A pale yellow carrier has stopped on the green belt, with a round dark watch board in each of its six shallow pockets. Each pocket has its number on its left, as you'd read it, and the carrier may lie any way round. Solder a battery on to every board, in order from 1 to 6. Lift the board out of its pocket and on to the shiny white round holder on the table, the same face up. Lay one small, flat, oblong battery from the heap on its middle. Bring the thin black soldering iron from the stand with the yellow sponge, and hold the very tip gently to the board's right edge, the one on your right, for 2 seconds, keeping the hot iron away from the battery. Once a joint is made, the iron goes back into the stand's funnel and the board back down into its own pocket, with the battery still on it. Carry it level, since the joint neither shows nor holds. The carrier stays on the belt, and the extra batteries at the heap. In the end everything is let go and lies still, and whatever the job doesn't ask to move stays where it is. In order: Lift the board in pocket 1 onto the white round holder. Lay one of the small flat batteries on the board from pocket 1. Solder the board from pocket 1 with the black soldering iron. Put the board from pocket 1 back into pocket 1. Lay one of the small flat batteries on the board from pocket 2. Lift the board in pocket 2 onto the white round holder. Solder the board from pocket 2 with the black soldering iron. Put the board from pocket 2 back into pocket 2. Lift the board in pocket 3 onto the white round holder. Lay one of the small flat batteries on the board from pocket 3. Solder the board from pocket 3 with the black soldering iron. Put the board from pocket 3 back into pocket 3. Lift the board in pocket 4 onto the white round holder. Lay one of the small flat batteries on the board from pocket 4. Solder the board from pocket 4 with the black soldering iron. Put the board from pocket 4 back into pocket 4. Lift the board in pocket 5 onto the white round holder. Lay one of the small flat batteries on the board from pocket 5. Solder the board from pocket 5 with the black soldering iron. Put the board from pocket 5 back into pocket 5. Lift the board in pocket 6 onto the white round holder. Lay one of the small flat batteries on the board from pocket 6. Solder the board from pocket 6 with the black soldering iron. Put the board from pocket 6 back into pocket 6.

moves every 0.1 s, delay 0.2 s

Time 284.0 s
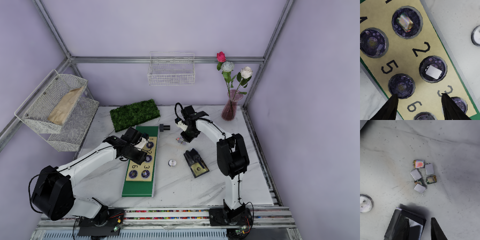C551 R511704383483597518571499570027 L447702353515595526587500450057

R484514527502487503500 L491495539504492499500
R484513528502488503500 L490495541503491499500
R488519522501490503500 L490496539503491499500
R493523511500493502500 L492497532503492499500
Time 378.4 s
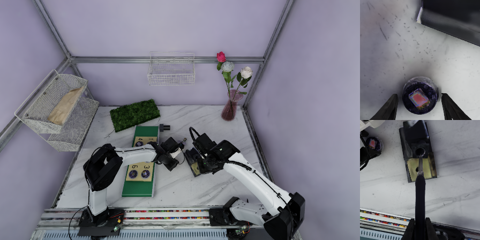C551 R531684328496597522597499523013 L490723352524595521566500425057

L501499501500499500488
L501499500500500500494
L501499500500500500494
L501499501500499500494
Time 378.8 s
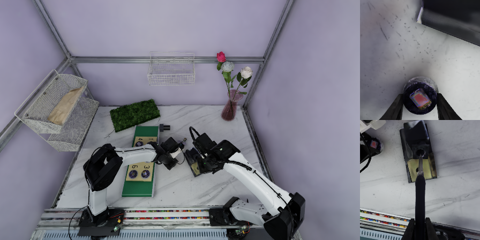C551 R531684328496597522597499523013 L490723352524595522566501425043

L500499501500499500504
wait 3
L501489501501500499500
L502479502502500498500
R500502502 L501464503503500497500
R499503504501500501490 L501450503504500495500
R498504505 L500448503504499495500
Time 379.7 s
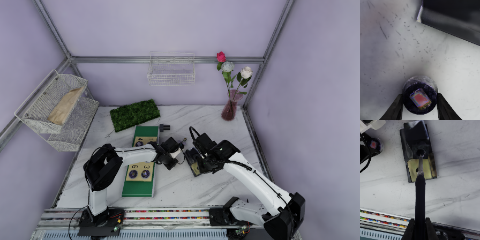C551 R531684329496597522597499523013 L490722352524595521566500425043

R498506506 L489453502503497496500
R498509507 L476463501502494498500
R498511507 L463472498500492500500
R498512507 L454476500500489501500
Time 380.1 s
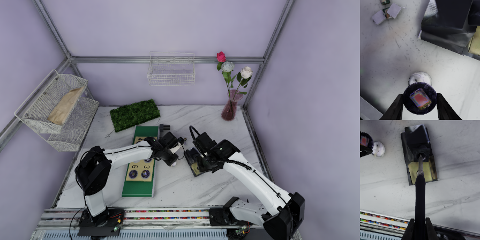C551 R531684330495597524597500523013 L490708353528593525567500425043

R498512506 L452482498499489501500
R498512506 L450489498499488502500
R498512506 L449493498499488502500
R497513506 L447495498499487502500
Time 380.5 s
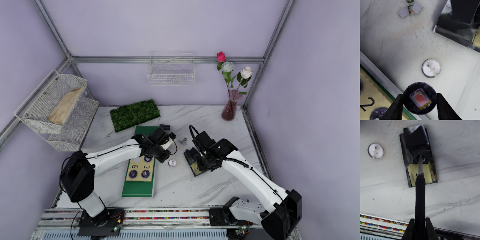C551 R530685332495597524597499523013 L479700354527592528573499432043

R497513506 L447496499500487502500
R497513506 L447497499500487501500
R498514505 L448498499500488501500
R499516505 L449499499500488501500
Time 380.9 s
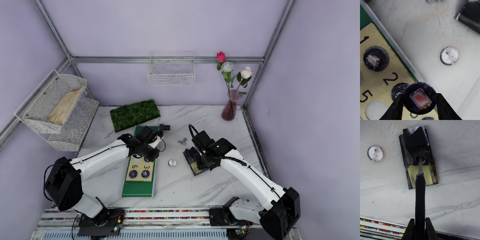C551 R530686334495597524597500523013 L464698354523593530582499442043

R499517504499500499490 L450499498500489501500
R499515503 L462500497500492501500
R499514503 L467505496500494502500
R499514504 L471510496500495502500
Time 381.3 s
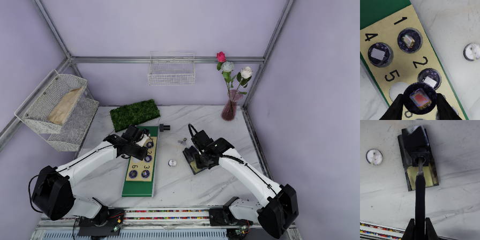C551 R529689336495597525597500522013 L449698355518593534589499455043

R500513503 L477510496499497502500
R500513503 L485513499
R501512502 L493514501
R501512502 L494518500501501500500
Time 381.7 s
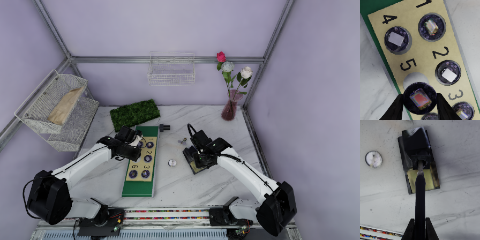C551 R528691338495597525597499523013 L441700354514594532592500462043

R501512502 L494517502
R500512502 L497513504501501500500
R500513502 L498513504
R501513502 L498514502500501501500
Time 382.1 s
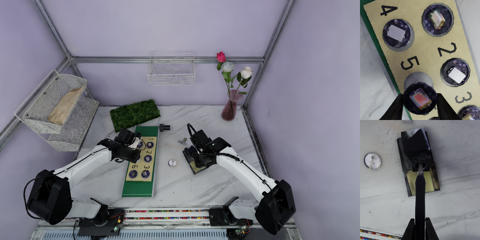C551 R528692339495597525597499523013 L439705354513594532593500462043

R501513501 L497514500
R502514500 L497512500499501501500
R502515500498501499490 L497511500
R503513499 L497509501
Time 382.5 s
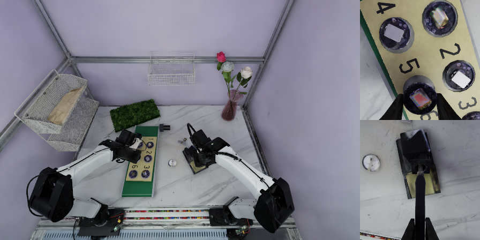C551 R528693340495597525597499523013 L440707354513594531593500462043

R503511498 L497507500
R503509497 L497506500
R503509496 L496506499
R503509496 L496506499
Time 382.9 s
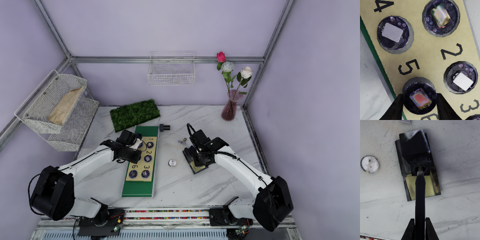C551 R528695341495597525597499522013 L440708354513594531593500462043

R503508496 L496506499
R503506496 L497504499
R503504495 L499502501
R503503495
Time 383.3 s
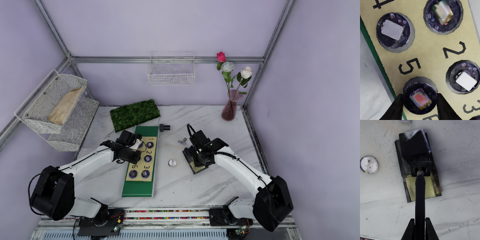C551 R528696341495596526597499522013 L439709354513594531592500462043

R503503495
R503503495
R503503495
R503503495
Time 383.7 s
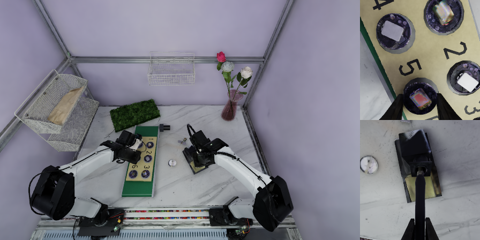C551 R528696341495596526597499522013 L439710354513594531592500461043

R503503496
R502502497
R502502497
R502502497
R502502497
R502502497
R502502497
R502502497
R502502497
R502502497
R502502497
R502502498
R502501498
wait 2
R502499496
R502498494
R503497490
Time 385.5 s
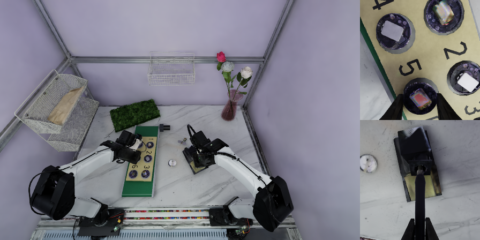C551 R528697341495597525598499522013 L439710354513594531592500461043

R503495488
R503493487
R501492487
R499491489
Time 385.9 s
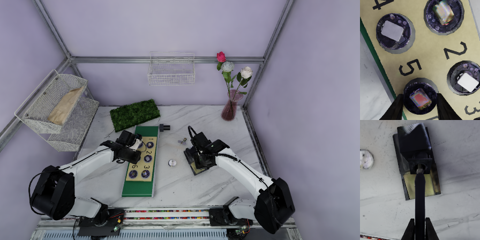C551 R530697338496597523598499521013 L439710354513594531592500461043

R498490490503499502490
R496490495504499503490
R494489498504499504490
R493488499505499504490
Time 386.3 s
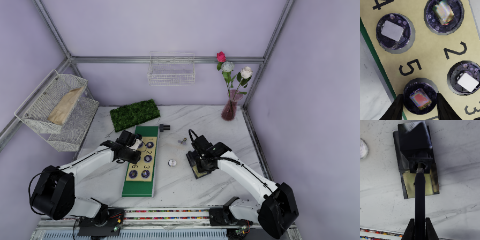C551 R532697333499598521598497521013 L439710354513594531592500461043

R492488500505498504490
R492488499506498505490
R492487500506498505490
R491488503507499505490
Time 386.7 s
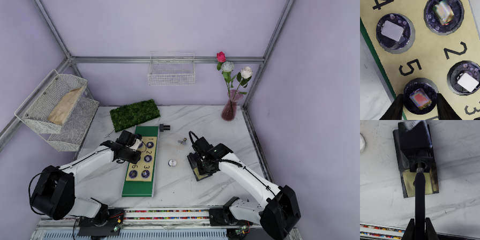C551 R533696330500598519598496521013 L439710354513594531592500461043

R490488506506499505490
R488489509507499506490
R488489509507498506490
R488489509507498506490
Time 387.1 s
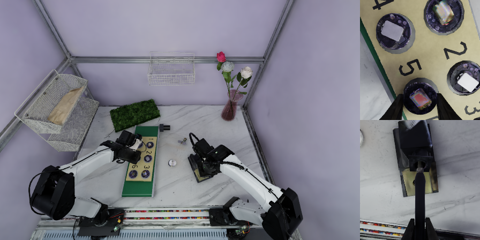C551 R534696328501598518598496521013 L439710354513594531592500461043

R488489509507498506490
R488489510507499506490
R489490510507499505490
R490491511506499505490
R491492511506499505490
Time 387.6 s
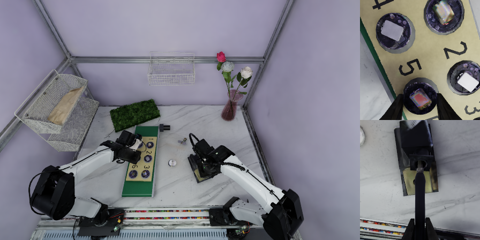C551 R534695327500598519598496521013 L439710354513594531592500461043

R492492511505500504490
R493493511505500504490
R494494510504500503490
R496495508504500502490
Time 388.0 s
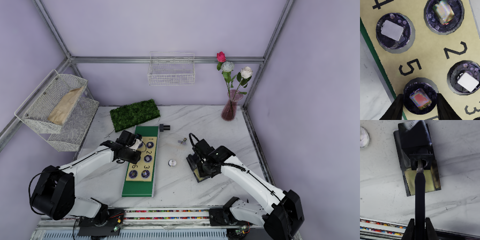C551 R533695328498598520598498522013 L439710354513594531592500461043

R497496505
R500497503
R501498502
R501499501
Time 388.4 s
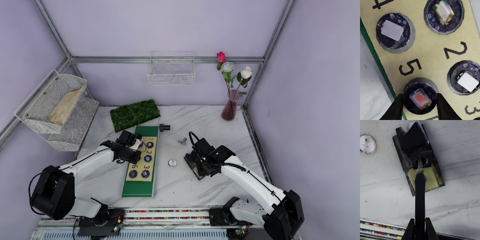C551 R531694330495597523598499522013 L439710354513594531592500461043

hold
R502500501
R502500501
hold
R501500502499500499490
R501500504
R501501506497499499490
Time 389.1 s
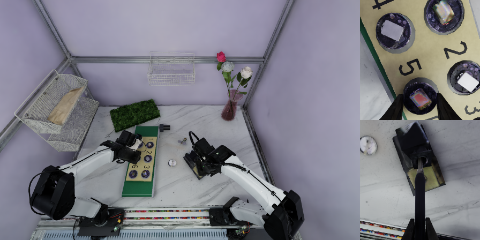C551 R531693330495597523598500522013 L439710354513594531592500461043

R501502506496499499490
R501504506495499499490
R501505504494499499490
R500506502493499499490
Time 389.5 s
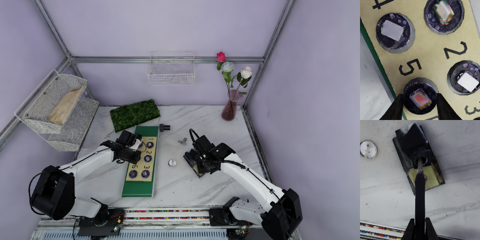C551 R531692333496597524597499522013 L439710354513594531592500461043

R500506501493499499490
R500507497493499499490
R500507494493499500490
R500507492494499500490
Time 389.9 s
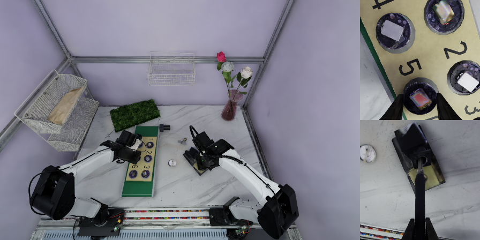C551 R531692336496597523597498523013 L439710354513594531592500461043

R500507492494499500490
R500507492494499500490
R500507492494499500490
R501507492494500500490
R501506492495500499490
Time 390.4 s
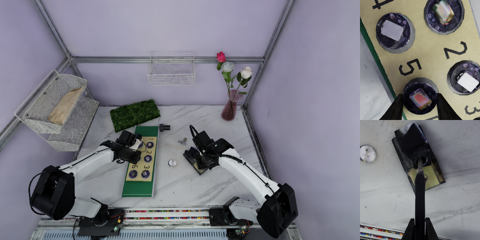C551 R531692336496597522597498523013 L439710354513594531592500461043

R501505492495500499490
R501505492496500499490
R502504493496500499490
R502504493496500499490
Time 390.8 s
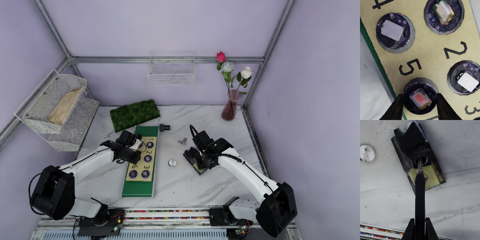C551 R531692336496598521597499523013 L439710354513594531592500461043

R502504494497500500490
R501503494
R501503495
R501503495
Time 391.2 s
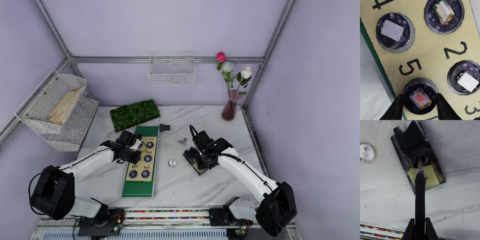C551 R531693336496598520597499523013 L439710354513594531592500461043

R501503496
R501503495
R501503495
R501503496
R501502497
R501502498
R501502498
R501501498
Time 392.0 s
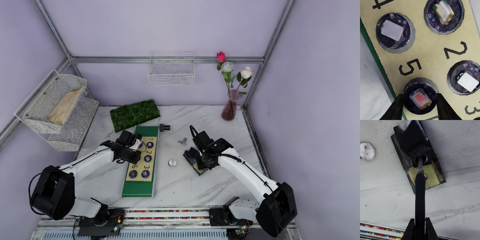C551 R531693335496598520597499523013 L439710354513594531592500461043

R501501498
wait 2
R501498499
R501495499
R502491498499499499490
R504487498499498499490
R507483498500495499490
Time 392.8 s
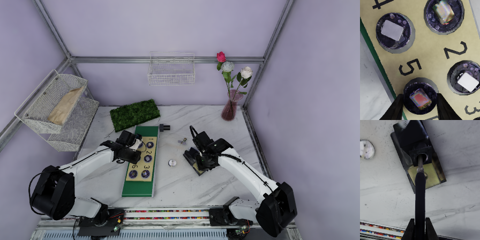C551 R531693335496598518597500523013 L439710354513594531592500461043

R509479500501492499490
R510477502503490499490
R511474504505489499490
R510472506507488500490
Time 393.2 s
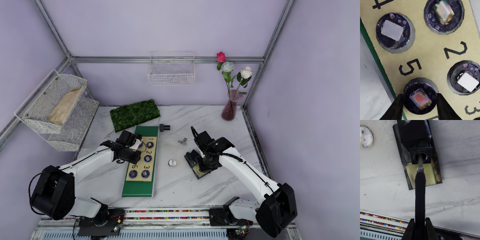C551 R533692331496599511596501527013 L439710354513594531592500461043

R510471508507488500490
R508474511508489500490
R506477514509491500490
R502481516511494500490
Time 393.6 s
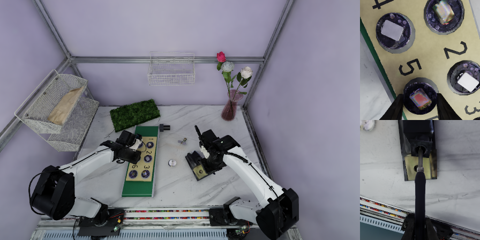C551 R537688327496600505593502536013 L439710354513594531592500461043

R500483517511496501490
R499484518511498501490
R499485519511498501490
R498485519511499501490
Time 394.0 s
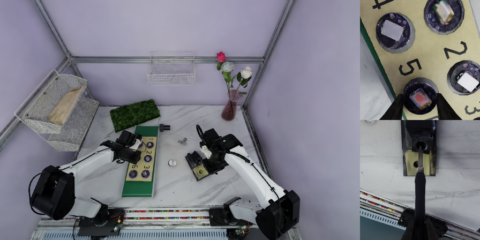C551 R538687326496600504591502541013 L439710354513594531592500461043

R498485519512499501490
R499487518511500501490
R500491514509500500490
R499494513507500500490
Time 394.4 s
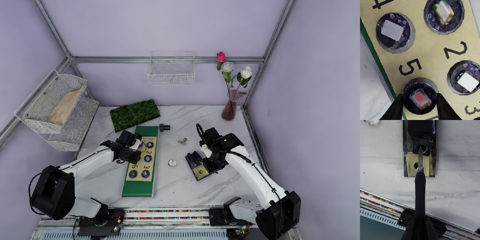C551 R538685327495600506590502543013 L439710354513594531592500461043

R498495512506500500490
R498497510505501501490
R498499507503501501490
R499501503
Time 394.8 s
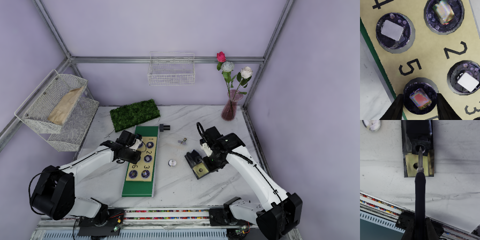C551 R538683329495599511590500543013 L439710354513594531592500461043

R500502499
R501503496
R502503495
R502503495
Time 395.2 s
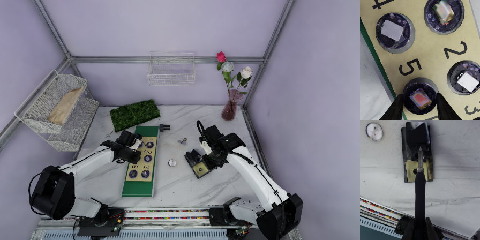C551 R537682332494599515590499543013 L439710354513594531592500461043

R502503495
R501502495
R501502496
R501502497
R500502498
hold
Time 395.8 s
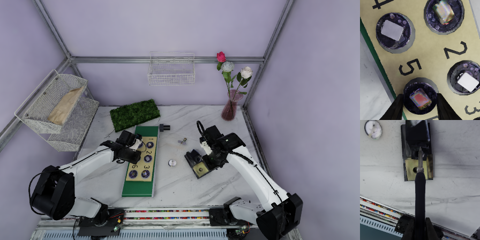C551 R538682331495599514590499543013 L439710354513594531592500461043

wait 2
R501498497
R502496495
R501494489500502500490
R500491486500505500490
R498491481500508499490
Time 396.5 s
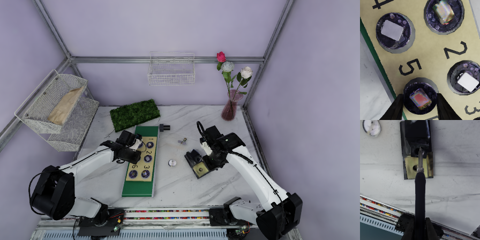C551 R538683330495599512591499542013 L439710354513594531592500461043

R495492481500510499490
R497493487500509499490
R498496494500509500490
R498498499501507500490
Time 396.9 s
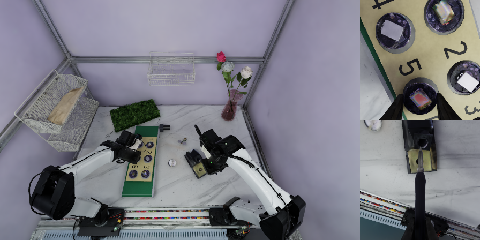C551 R537682324497599510593499537013 L439710354513594531592500461043

R497500503502504500490
R497502505
R497503508501501500490
R496505510
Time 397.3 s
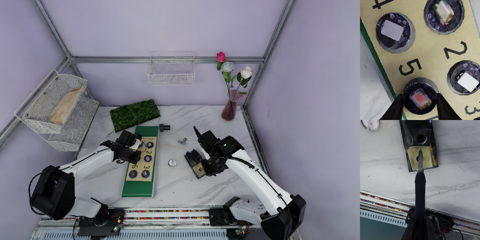C551 R536682323498600509595499531013 L439710354513594531592500461043

R496506510
R497504509
R498502506
R499502504
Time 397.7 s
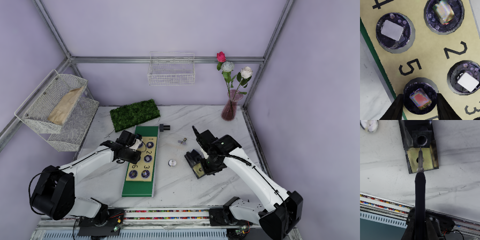C551 R535683325498600508595499530013 L439710354513594531592500461043

R499502503
R499502503
R499502503
R500502502
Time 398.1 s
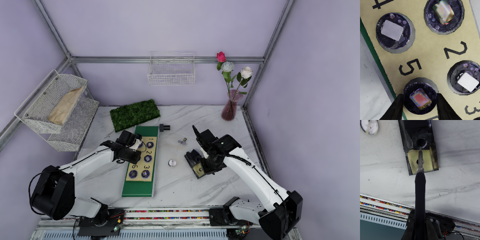C551 R535683325498600509595499530013 L439710354513594531592500461043

R500502501
hold
hold
hold
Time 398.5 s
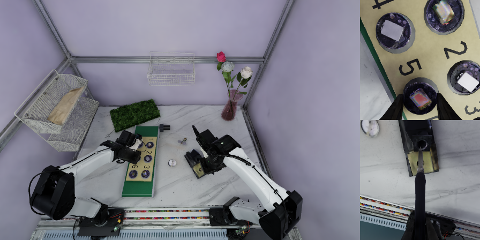C551 R535683326497599510595500530013 L439710354513594531592500461043

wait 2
R500502503500500501490
R499503506
R499505509
R498506510
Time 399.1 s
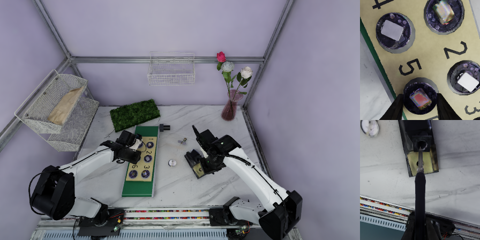C551 R535684326498599510595499530013 L439710354513594531592500461043

R497507510
R496507509
R495507509
R494507509
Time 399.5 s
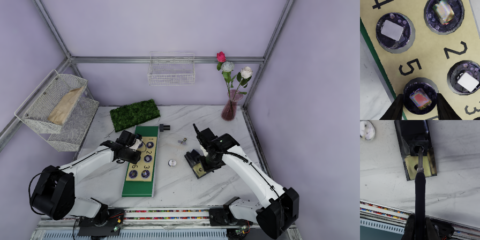C551 R535686329498599510595499530013 L439710354513594531592500461043

R494508509
R494508510
R495508510
R495507510
